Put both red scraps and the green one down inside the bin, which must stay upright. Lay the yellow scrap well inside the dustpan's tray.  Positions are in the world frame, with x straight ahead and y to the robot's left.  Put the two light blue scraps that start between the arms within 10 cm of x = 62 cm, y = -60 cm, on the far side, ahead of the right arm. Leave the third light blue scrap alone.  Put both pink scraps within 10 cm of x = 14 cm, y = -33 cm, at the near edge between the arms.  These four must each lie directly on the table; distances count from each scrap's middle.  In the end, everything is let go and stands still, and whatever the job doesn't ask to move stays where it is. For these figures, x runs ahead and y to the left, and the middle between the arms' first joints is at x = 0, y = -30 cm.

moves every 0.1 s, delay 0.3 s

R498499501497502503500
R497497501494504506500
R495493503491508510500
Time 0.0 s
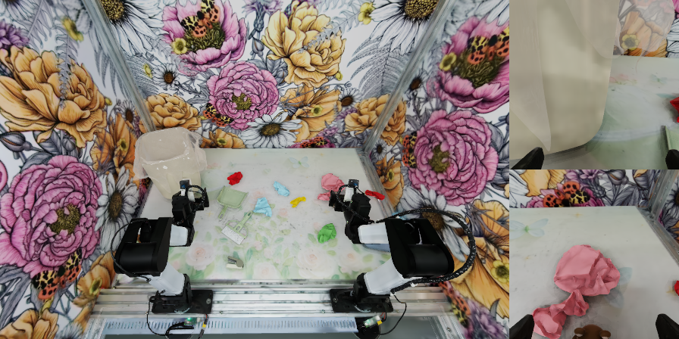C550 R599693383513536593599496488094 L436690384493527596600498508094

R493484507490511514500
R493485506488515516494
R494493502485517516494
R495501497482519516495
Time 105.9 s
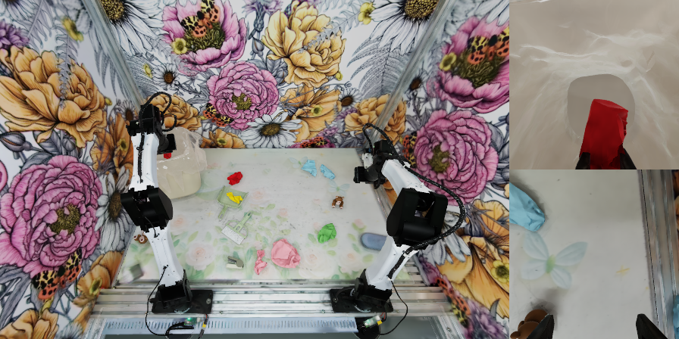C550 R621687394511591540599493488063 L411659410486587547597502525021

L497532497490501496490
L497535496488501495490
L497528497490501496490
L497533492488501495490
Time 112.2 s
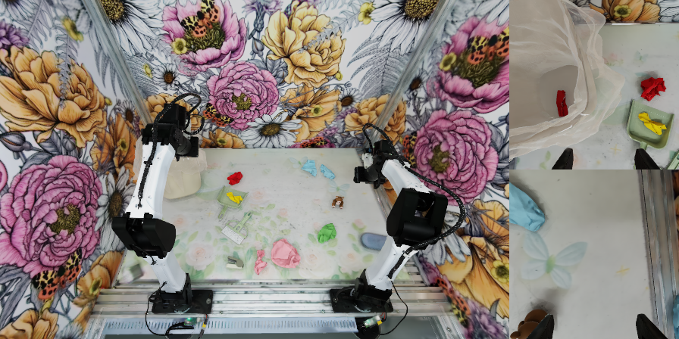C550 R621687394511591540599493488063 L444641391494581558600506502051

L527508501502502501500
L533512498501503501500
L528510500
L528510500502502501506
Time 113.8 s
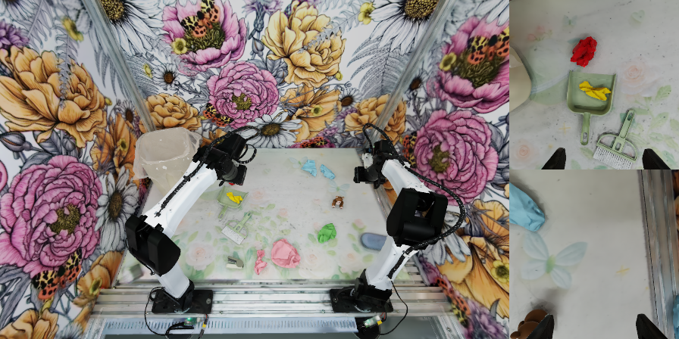C550 R621687394511591540599493488063 L485657375506587549597508475062

L533525501499502502500
L540529498499503502500
L534528501498502502500
L533529500498502502505
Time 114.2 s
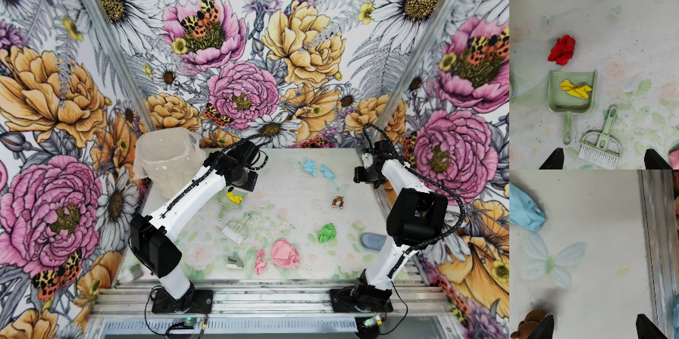C550 R621687394511591540599493488063 L495659370510587548595506469062

L535528500499502502505
L541529497499503502500
L536527499499503502500
L535527499499502502500
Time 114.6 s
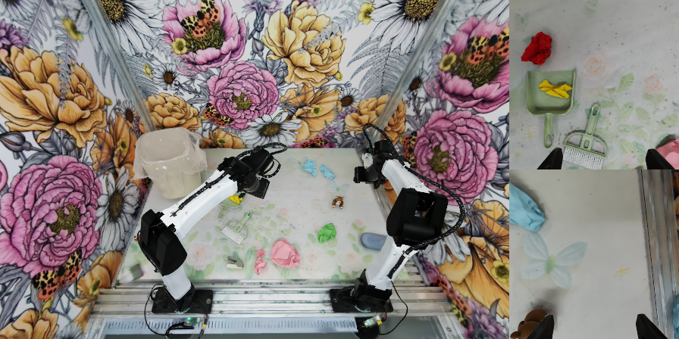C550 R621687394511591540599493488063 L505664366513588546593506463067

L536526500500502501500
L542527497500504500500
L538523499500503500500
L538522500500503500506
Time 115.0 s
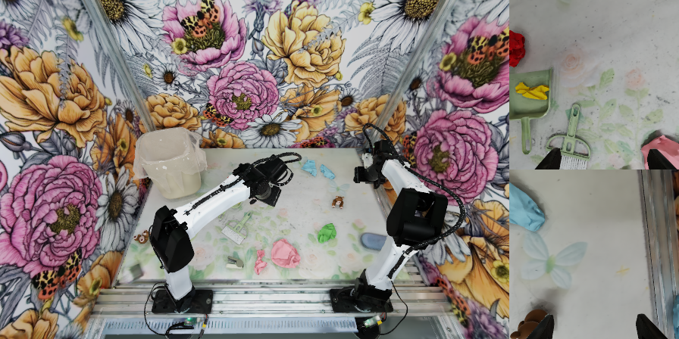C550 R621687394511591540599493488063 L515670362514590542590506457067

L541521500501503499506
L547522497501504498500
L541520497501503499500
L541520497500503499500
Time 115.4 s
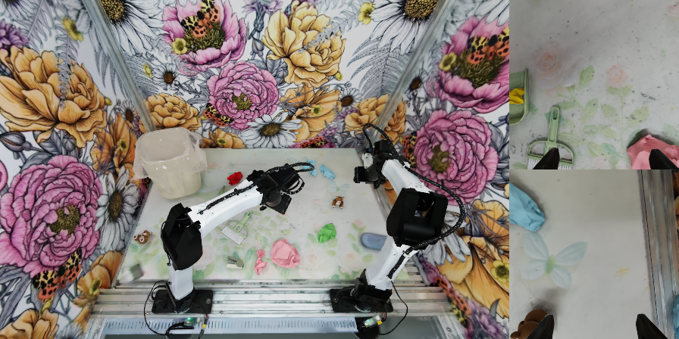C550 R621687394511591541599493488063 L524676359516590539587506451072

L542521498500504498500
L547523495500505498500
L540523495500504499500
L541524494500504499506
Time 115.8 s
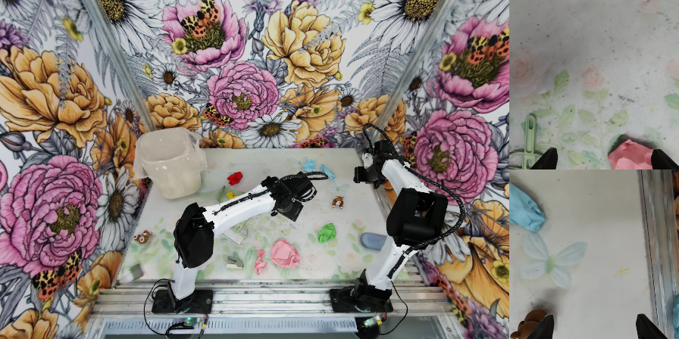C550 R621687394511591541599493488063 L535680355519591538584505446072

L543524494499504498506
L548525493499505498500
L541524494499504498500
L540526492499505499500
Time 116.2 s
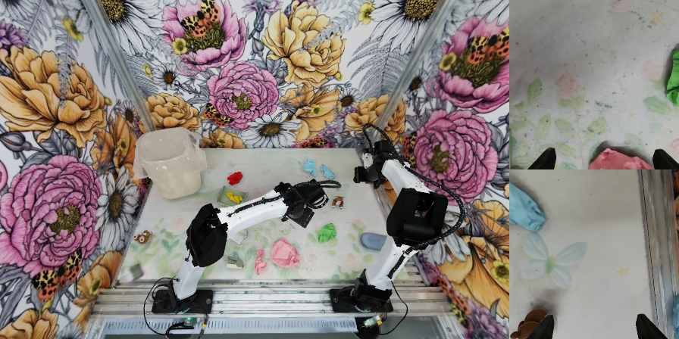C550 R621687394511591541599493488063 L545685351522591536580504440078

L541526491499505499500
L545527491500505498500
L538527490499505499500
L532528491499504500505
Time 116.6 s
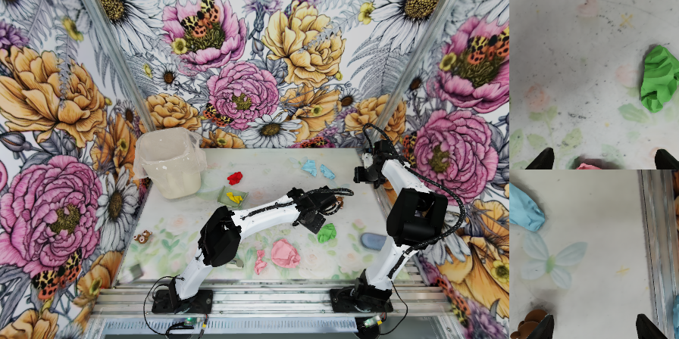C550 R621687394511591541599493488063 L556689348526591533576502435078

L530524494500503500505
L528522496500503500500
L524523495
L519524494499503502500
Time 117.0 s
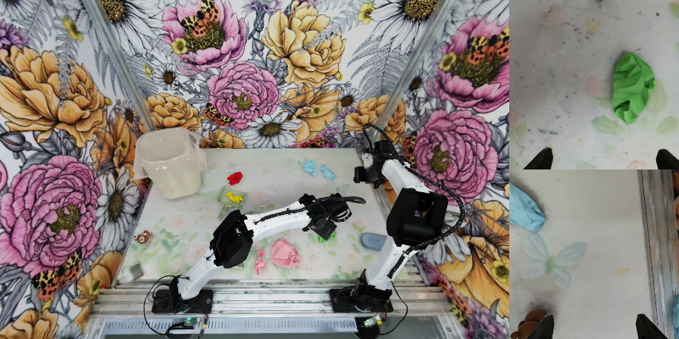C550 R621687394511591541599493488063 L566693345529590531573501431082

L515523495499502502500
L513523496499502502500
L512522496499502502500
L513522496499502502500
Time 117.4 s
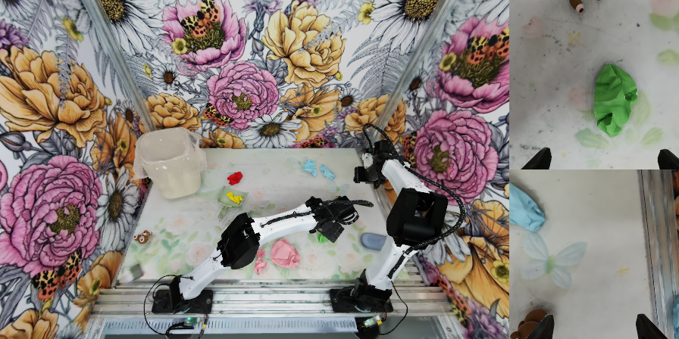C550 R621687394511591541599493488063 L571695343531590531571499429082

L513522495499502503500
L511522496500502503500
L508521497500502503500
L505521498499501503500
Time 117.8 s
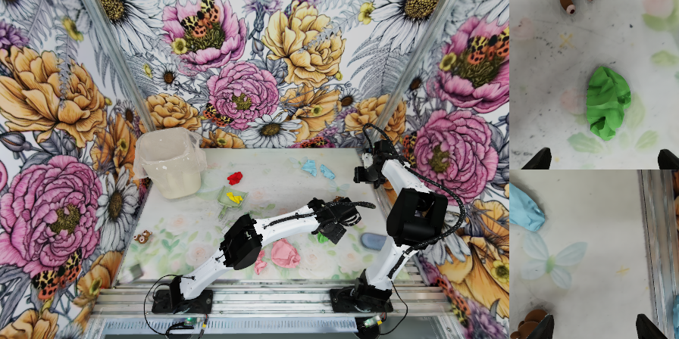C550 R621687394511591541599493488063 L574695342532590530570499429082

L504520499499501503500
L504520499500500503500
L504520500
L503518500
